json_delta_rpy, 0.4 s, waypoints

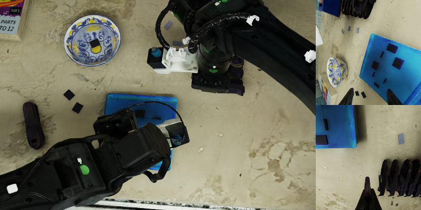R 302 -60 84, -3 4 -100, 99 -14 -4, 7. L 209 88 99, 63 -10 -77, -76 -24 -60, 48. Camera 3 2 860, 31 4 -95, 1 -100 -4

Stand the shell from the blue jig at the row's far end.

{"right": {"position": {"x": 9.7, "y": -2.4, "z": -16.0}, "rotation": {"roll": -2.7, "pitch": -2.2, "yaw": 1.8}, "grip": 0.00}, "left": {"position": {"x": 5.7, "y": 50.3, "z": -6.5}, "rotation": {"roll": -4.0, "pitch": 9.4, "yaw": 19.9}, "grip": 0.53}}
